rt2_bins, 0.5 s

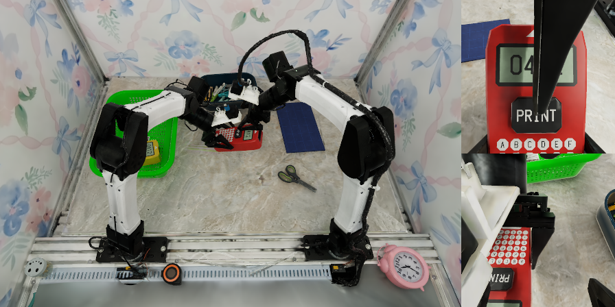R 373 -28 188, 9 65 -75, 99 -14 -1, 89. L 332 11 129, -15 -78 -61, -98 17 3, 71. Camera -182 29 842, 53 -2 -84, -1 -100 1

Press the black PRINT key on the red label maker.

0 126 115 88 113 131 128 14 128 128 134 128 127 128 88
